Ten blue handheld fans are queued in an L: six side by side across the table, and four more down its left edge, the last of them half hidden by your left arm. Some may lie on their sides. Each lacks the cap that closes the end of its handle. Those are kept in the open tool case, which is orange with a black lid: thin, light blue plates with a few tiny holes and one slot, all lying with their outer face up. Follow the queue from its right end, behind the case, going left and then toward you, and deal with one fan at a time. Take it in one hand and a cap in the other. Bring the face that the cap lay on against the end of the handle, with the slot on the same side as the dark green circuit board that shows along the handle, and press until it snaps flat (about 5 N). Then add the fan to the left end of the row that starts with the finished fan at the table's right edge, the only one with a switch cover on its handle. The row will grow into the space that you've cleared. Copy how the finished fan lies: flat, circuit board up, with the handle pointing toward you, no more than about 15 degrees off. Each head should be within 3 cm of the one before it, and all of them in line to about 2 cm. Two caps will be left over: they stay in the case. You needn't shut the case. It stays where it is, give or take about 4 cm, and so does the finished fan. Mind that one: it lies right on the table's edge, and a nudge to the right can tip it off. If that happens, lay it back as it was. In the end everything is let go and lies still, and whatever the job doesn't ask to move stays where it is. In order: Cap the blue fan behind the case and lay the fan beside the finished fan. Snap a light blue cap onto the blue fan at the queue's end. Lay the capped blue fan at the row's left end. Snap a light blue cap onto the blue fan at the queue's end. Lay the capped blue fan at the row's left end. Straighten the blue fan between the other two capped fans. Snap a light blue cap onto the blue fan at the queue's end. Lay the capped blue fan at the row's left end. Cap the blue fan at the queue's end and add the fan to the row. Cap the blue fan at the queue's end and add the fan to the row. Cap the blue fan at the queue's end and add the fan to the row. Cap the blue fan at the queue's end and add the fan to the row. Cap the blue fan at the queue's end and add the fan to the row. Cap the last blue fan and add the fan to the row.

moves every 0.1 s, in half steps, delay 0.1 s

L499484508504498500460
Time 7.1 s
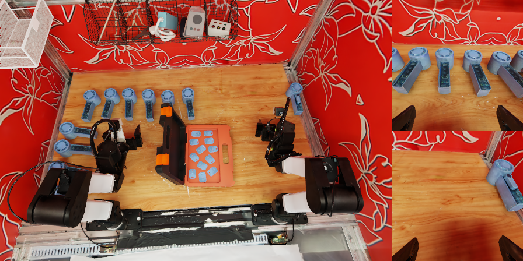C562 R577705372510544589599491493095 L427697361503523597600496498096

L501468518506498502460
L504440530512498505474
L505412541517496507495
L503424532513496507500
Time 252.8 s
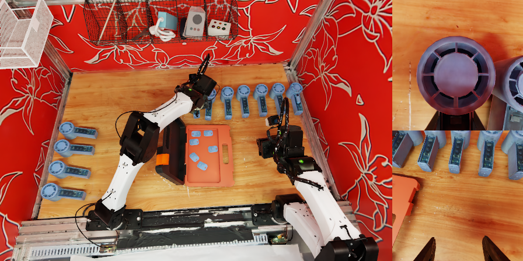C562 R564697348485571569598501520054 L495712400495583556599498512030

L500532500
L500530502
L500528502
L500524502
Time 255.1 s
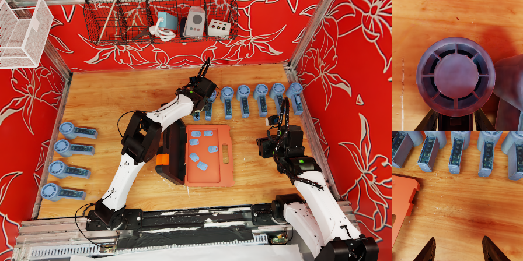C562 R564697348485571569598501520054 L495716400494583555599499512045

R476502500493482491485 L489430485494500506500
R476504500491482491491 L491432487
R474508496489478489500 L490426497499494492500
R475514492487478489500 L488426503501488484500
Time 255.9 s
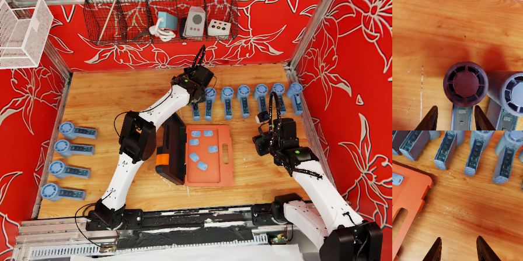C562 R557696349480576562593495536040 L491704403495585553597493521045

R463512489485468487500 L419422512500470472500
R461512489485466487500 L420438498498472476500
R459514487485466487500 L417458487492474479500
R461514487485466487500 L413466481489476483500
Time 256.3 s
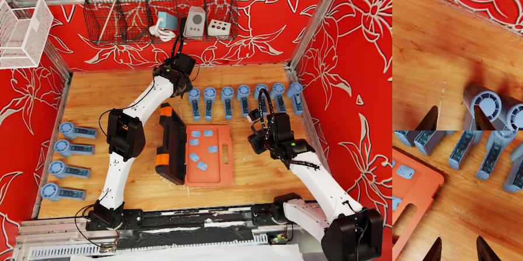C562 R552695350477580556587492549040 L477696408495585553591482537045

R459514485485464485500 L411466479489476485500
R461514485485464485500 L410468473491476487500
R461514485485464485500 L412468469491476487500
R463516483483466487500 L412468465491476489500
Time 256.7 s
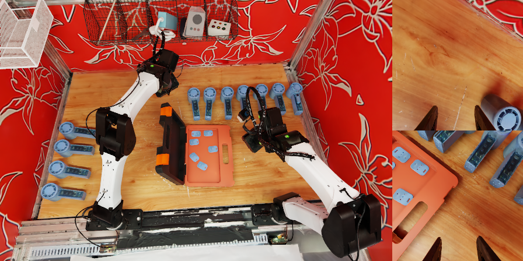C562 R546695350474583549578488562040 L462695407492588547584480550045

R463516483483464487500 L414468465491476489500
R463518481483464487500 L415472461489476489500
R464518479483464485500 L415476455489476491500
R464518477483464485500 L416478451489476491500
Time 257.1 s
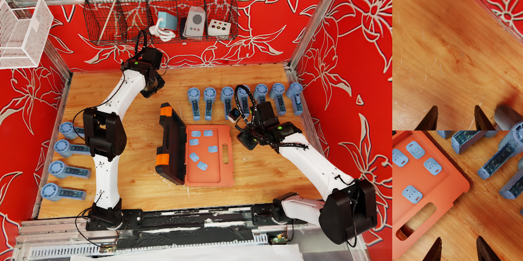C562 R541695351473587541567487573040 L448694404489590542576481562045

R466518477483464485500 L418478447489478493500
R468520477483464485500 L418476447489478493500
R468522477483464485500 L418476445489476493500
R468524475483464485500 L420480444489476493500
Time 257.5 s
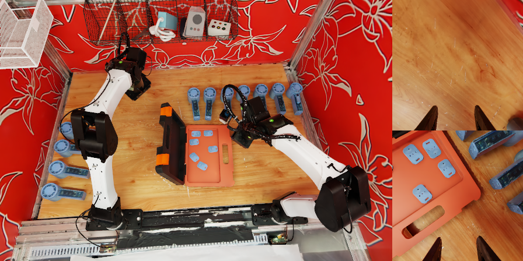C562 R535695351473590534554485583040 L434693400485593535567484572045

R470524476483464485500 L422482440488476495500
R470524474483464485500 L423482436488476495500
R472524474483464485500 L425482436490478495500
R472526474481464484500 L425480434490476495500
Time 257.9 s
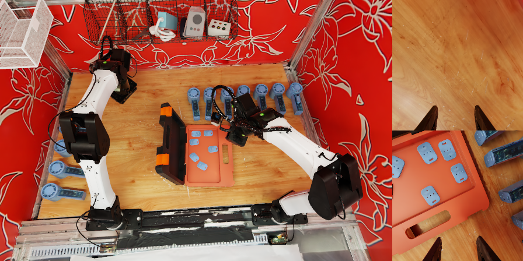C562 R530696351474593526540485591040 L420694393481595527557488581045

R474528472481464484500 L425480432490476497500
R474530472481464484500 L429480434490476497500
R474532468481464484500 L429484430490476497500
R474534468481464484500 L427484428492476499500
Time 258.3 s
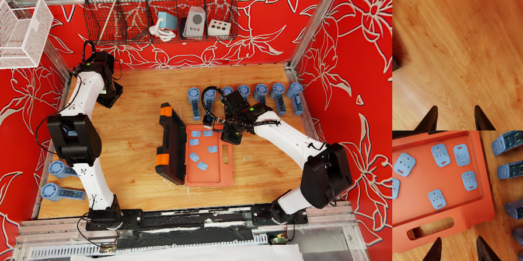C562 R525697351476595519524487596040 L407693387479596520547492588045

R476534468481464484500 L427484428492476499500
R478538470481464484500 L427482430494474502500
R478540470481464484500 L427482430494474504500
R478542470481464484500 L427486428494474504500
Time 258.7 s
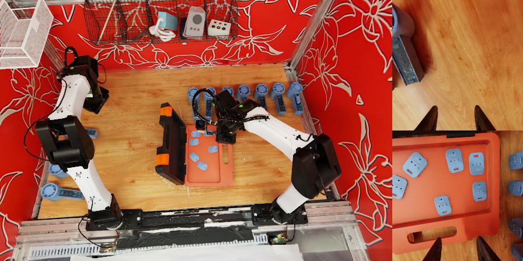C562 R520700351479597513509489599040 L395693379477596514535495594045

R480548470481468486500 L425488430496474506500
R484550473483474487500 L427488436497476508500
R490550473485480489500 L436488445499478508500
R492544475487484491500 L447486454499482508500
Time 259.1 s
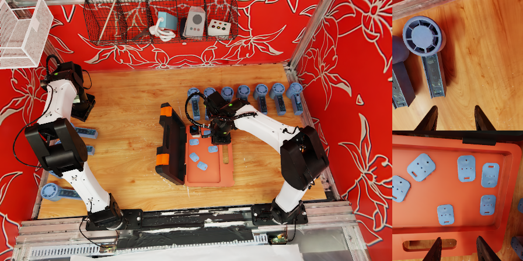C562 R515705350482598507496492600040 L383694371474596507522499597045

R498536478489488493500 L459490465502486506500
R502532478489490493500 L468492469504488506500
R504530476489492493500 L474496472504490504500
R506532474487494493500 L478492476504492504500
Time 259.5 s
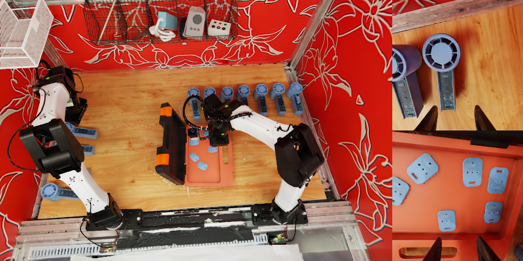C562 R514708350483598505492493599040 L376696367472596505516500599045

R506532474487494493500 L480490478504492504500
R508530473487494493500 L485486481504494504500
R508530473487494493500 L494492479
R508530471487494493500 L498494478500498502500
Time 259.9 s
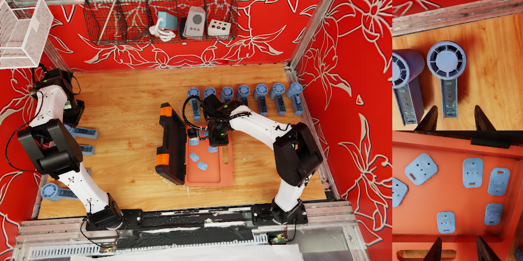C562 R514708350483599505492494599040 L374698366471596505513499599045

R510532469487494493500 L500496476
R510532469487494493500 L500492478498498502500
R510532469485494493500 L500490480
R513532467485494493500 L497486482
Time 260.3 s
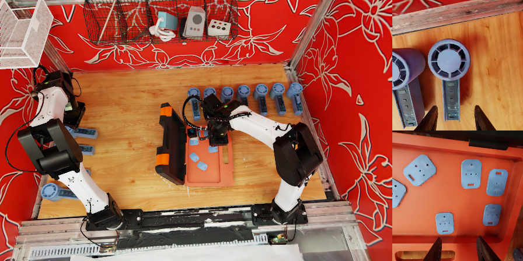C562 R514708350483598506491493599040 L374699365472596504513500599045

R513532467485494491500 L497486482
R513532467485494493500 L497486482
R510528469487496493500 L497486482
R508518477490498495500 L497486482
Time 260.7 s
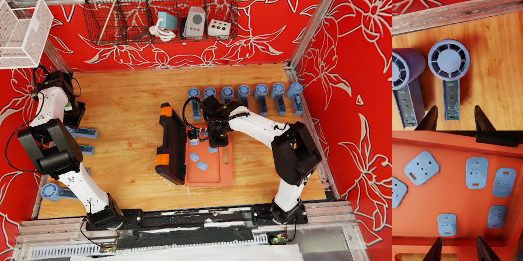C562 R514711349485599503490496599040 L374699365472596504513500599045

R503506486494498498500 L499486484
R500500494 L499488488
L500492494
L502500494
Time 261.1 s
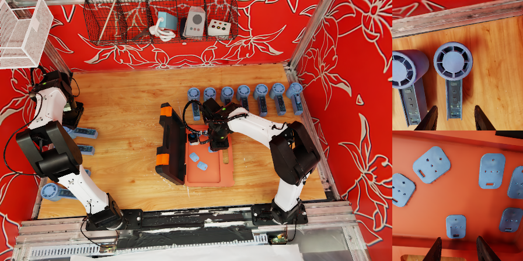C562 R515712347486599499489499599040 L373697364470595505512499599045

L502504496
L502504496
hold
hold
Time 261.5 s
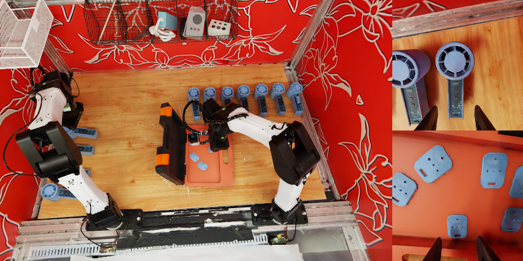C562 R515713346486599499489500599040 L373697363470595504512499599045

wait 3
R498510502502502500500 L496514506504498500500
R496522500502506502500 L489528509506498502500
R496526502 L485550509
R498526500 L483556515506500502500
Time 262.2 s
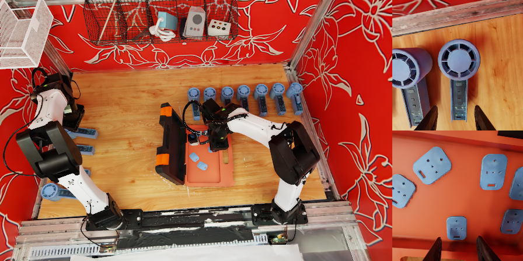C562 R515714346486599499489499599040 L373700362471596502511501599045

R498520502 L485548517506500502500
R498516502 L486546519
R500514500 L489550517
R502516498 L491554513
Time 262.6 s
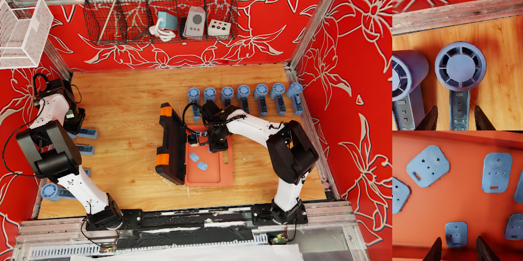C562 R515716347486599500490499599040 L372705362470595505510499599045

R502514498 L491550511
R502514498 L491542511
R502512498 L493534511
R502512496 L493534510498502498500
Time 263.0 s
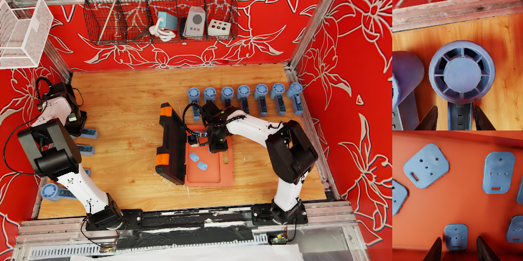C562 R515717347485599500490499599040 L371710362469595505510498599045

R502514496 L495536508
R502514496498502498500 L496538504
R502514496 L498536504
R502512496 L498530504
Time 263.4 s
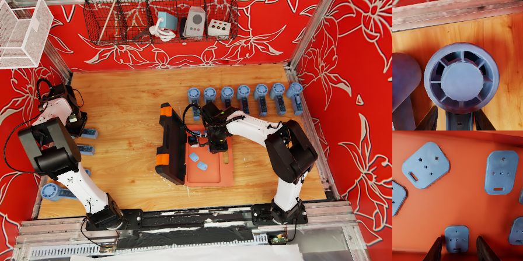C562 R515718346486599499490499599040 L371712362469595504510499599045

R502508498 L500526506
R502506498 L500524506
R502506498 L500524506
R502504498 L500522506
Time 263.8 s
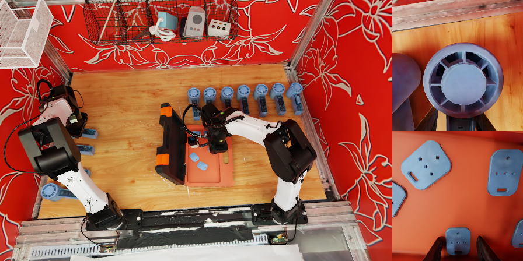C562 R515718346486599499490500599040 L370713362469595505510498599045

R502504498 L500522506
R502504498 L500518504
R502504498 L500510504
R504504498 L502502504
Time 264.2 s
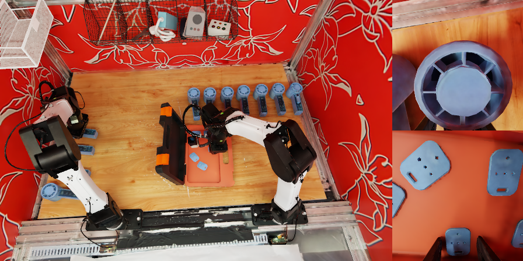C562 R515719346486599499490500600040 L370716362470595503511500599045

R504504496
R504504496
R504504496
R504504496
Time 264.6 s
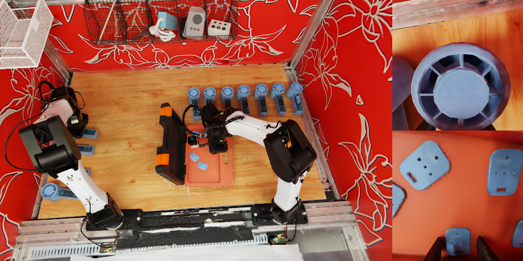C562 R515719346486599499490500600040 L370716363470595504511499599045

R504504496500500500480 L502500500498500500460
R504504496500500500480 L502500500498500500460
R504504500500500498489 L500500500498500500472
R504498500500500498494 L500500502500500500471
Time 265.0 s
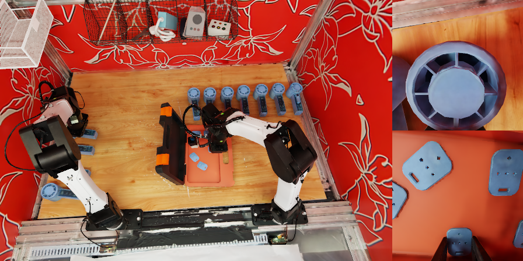C562 R515719346486599499491500600027 L370716363470595504511499599029

R504498500500500498494 L500500502500500500471
R504498500500500498494
R502466500500502500504 L506462500
R502436498500506500500 L512424497498498500490
R488414501501518510500 L516402495
R471396508508530523500 L519392493
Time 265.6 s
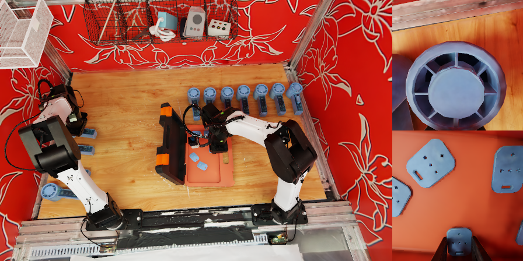C562 R515717345487599497492502600027 L370713363471596502511501599029

R461394509510540531500 L521396492506496500490
R455402507507544537500 L518398495512494503490
R453410506505546539500 L527404508526492504490
R451414508505546541500 L539410519536492505490
